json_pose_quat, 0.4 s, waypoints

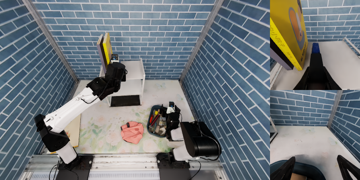R 349 -336 115, 96 -20 -19, -18 -98 13, 93. L 436 41 404, 96 5 -28, 4 -100 -3, 28. Camera -56 -58 802, 64 -1 -77, -1 -100 1
{"right": {"position": [0.349, -0.336, 0.115], "rotation": [0.106, 0.772, -0.029, 0.626], "gripper": 0.093}, "left": {"position": [0.436, 0.041, 0.404], "rotation": [0.025, -0.801, -0.005, -0.599], "gripper": 0.028}}

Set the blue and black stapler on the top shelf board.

{"left": {"position": [0.434, 0.044, 0.416], "rotation": [0.021, -0.792, -0.017, -0.610], "gripper": 0.000}}
